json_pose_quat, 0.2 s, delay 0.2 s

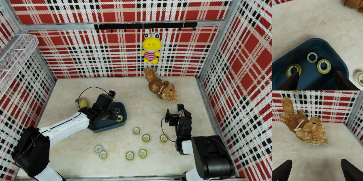R 383 -299 113, 97 -4 -24, -3 -100 4, 86. L 390 73 126, 62 -23 -75, -35 -94 0, 64. Camera -101 -70 904, 63 1 -78, -1 -100 -1
{"right": {"position": [0.383, -0.299, 0.113], "rotation": [0.025, 0.788, 0.001, 0.615], "gripper": 0.086}, "left": {"position": [0.390, 0.073, 0.126], "rotation": [0.062, 0.921, -0.165, 0.349], "gripper": 0.064}}

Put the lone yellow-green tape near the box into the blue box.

{"left": {"position": [0.314, -0.040, 0.107], "rotation": [0.077, 0.896, -0.394, 0.189]}}
